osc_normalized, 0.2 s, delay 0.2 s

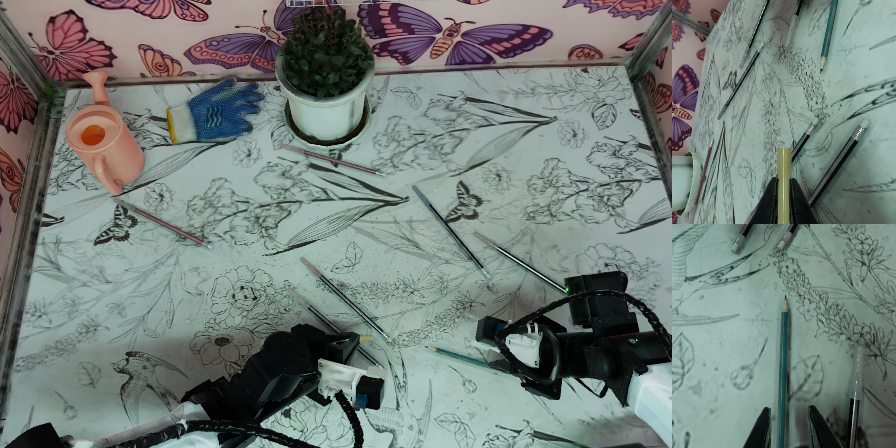R 183 -198 54, 18 54 -82, 95 -31 1, 26. L 212 17 70, 49 -70 -52, -71 3 -70, 8. Camera 21 38 893, 42 -1 -91, -5 -100 -1

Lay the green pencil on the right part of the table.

[-0.007, 0.001, -0.044, -0.001, 0.004, 0.000, 0.34, 0.000, 0.000, 0.000, 0.000, 0.000, 0.000, 1.00]
